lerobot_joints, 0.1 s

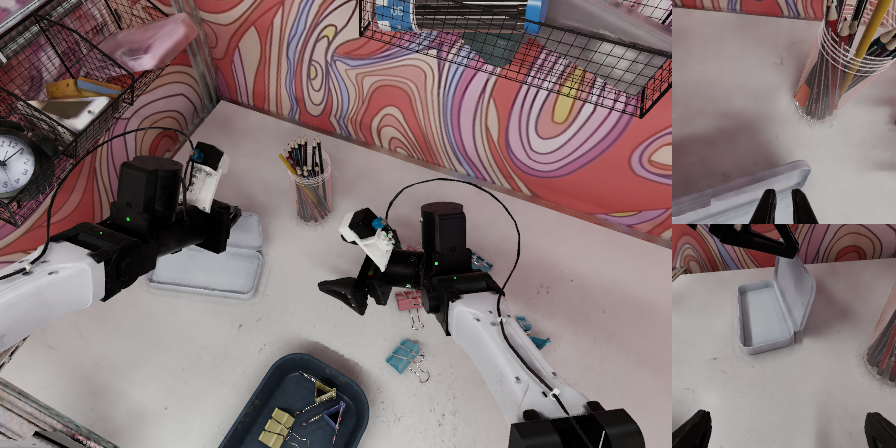R joints 31 138 103 -6 -57 -30, 422 112 105, -7 93 -37, 99 4 -10, 93. L joints 2 86 50 -6 7 -2, 415 300 141, 75 -10 -66, -2 -99 13, 9. Camera 135 -10 722, 48 21 -85, 40 -92 0
{"right_j1.pos": 31.3, "right_j2.pos": 138.4, "right_j3.pos": 103.1, "right_j4.pos": -6.5, "right_j5.pos": -56.9, "right_j6.pos": -30.4, "right_grip.pos": 100, "left_j1.pos": 2.4, "left_j2.pos": 85.8, "left_j3.pos": 50.1, "left_j4.pos": -6.0, "left_j5.pos": 6.9, "left_j6.pos": -2.1, "left_grip.pos": 10}

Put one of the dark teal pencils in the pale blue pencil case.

{"right_j1.pos": 28.1, "right_j2.pos": 130.3, "right_j3.pos": 99.1, "right_j4.pos": -5.0, "right_j5.pos": -55.9, "right_j6.pos": -29.3, "right_grip.pos": 100, "left_j1.pos": 1.5, "left_j2.pos": 84.1, "left_j3.pos": 45.3, "left_j4.pos": 6.9, "left_j5.pos": 10.3, "left_j6.pos": 0.2, "left_grip.pos": 9}
